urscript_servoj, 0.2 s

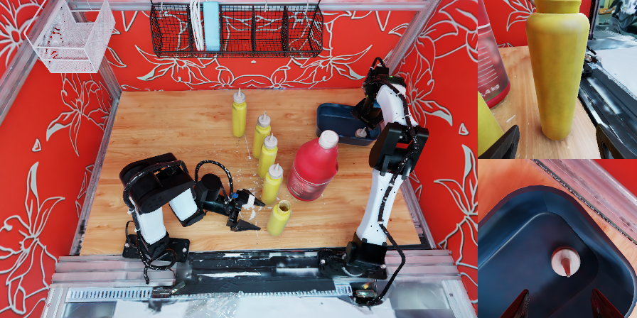R joints -7 139 130 -67 11 39, 511 -400 82, 19 -21 -96, -74 -68 0, 55. L joints -47 102 11 75 51 12, 108 -7 84, -16 -97 -17, -99 16 1, 76. Camera -165 44 871, 51 3 -86, 8 -100 1
servoj([-0.1205, 2.4217, 2.2621, -1.1775, 0.1944, 0.6777]) # right
rq_move(107) # right
servoj([-0.8128, 1.7857, 0.1907, 1.3072, 0.8851, 0.2161]) # left
rq_move(49) # left

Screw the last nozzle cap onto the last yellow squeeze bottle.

servoj([-0.8130, 1.7968, 0.2063, 1.3102, 0.8786, 0.2068]) # left
rq_move(47) # left
